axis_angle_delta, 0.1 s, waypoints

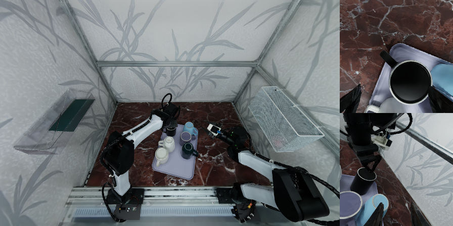R 339 -148 220, 64 76 -4, 65 -52 56, 37. L 398 80 136, 48 -1 -88, 12 -99 7, 94. Camera -49 60 799, 64 0 -77, 0 -100 0

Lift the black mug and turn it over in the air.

right position: -1.5 2.7 3.4; rotation: -0.17 -0.65 0.74 15.6; gripper: 3.6
left position: -1.5 -2.2 -0.4; rotation: 0.38 0.90 0.23 8.0
